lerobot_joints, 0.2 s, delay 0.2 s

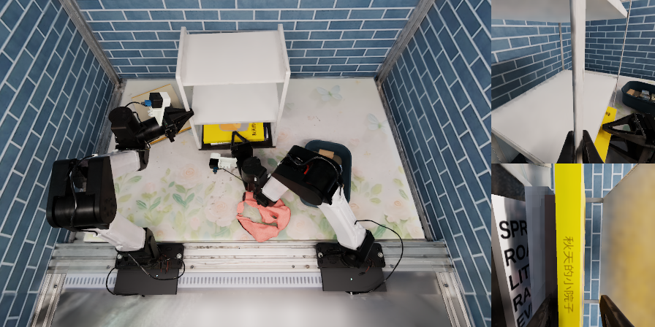R joints 54 131 52 78 36 -90, 381 44 91, 95 31 -2, 1 2 100, 43. L joints 5 93 39 54 64 0, 386 182 227, 50 -87 -1, -87 -50 0, 7. Camera -110 9 845, 46 0 -89, -1 -100 0
{"right_j1.pos": 53.9, "right_j2.pos": 131.1, "right_j3.pos": 52.0, "right_j4.pos": 78.1, "right_j5.pos": 35.5, "right_j6.pos": -90.1, "right_grip.pos": 46, "left_j1.pos": 4.6, "left_j2.pos": 93.0, "left_j3.pos": 39.4, "left_j4.pos": 53.6, "left_j5.pos": 64.2, "left_j6.pos": 0.4, "left_grip.pos": 8}

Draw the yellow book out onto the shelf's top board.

{"right_j1.pos": 53.9, "right_j2.pos": 131.2, "right_j3.pos": 52.0, "right_j4.pos": 77.7, "right_j5.pos": 35.3, "right_j6.pos": -90.2, "right_grip.pos": 46, "left_j1.pos": 4.6, "left_j2.pos": 93.0, "left_j3.pos": 39.4, "left_j4.pos": 53.6, "left_j5.pos": 64.2, "left_j6.pos": 0.4, "left_grip.pos": 0}
